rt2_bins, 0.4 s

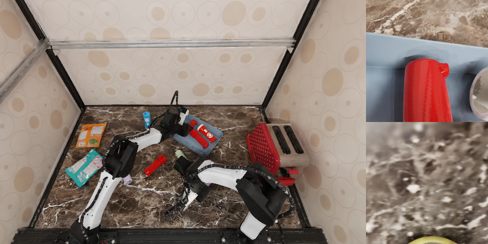R 176 -116 17, -1 -2 -100, 68 73 -3, 45. L 549 -92 38, 54 -64 -55, -62 -74 24, 48. Camera -125 -51 885, 64 -1 -77, -2 -100 0

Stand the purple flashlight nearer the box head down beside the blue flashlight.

0 128 128 128 128 127 129 171 109 135 157 135 138 119 129
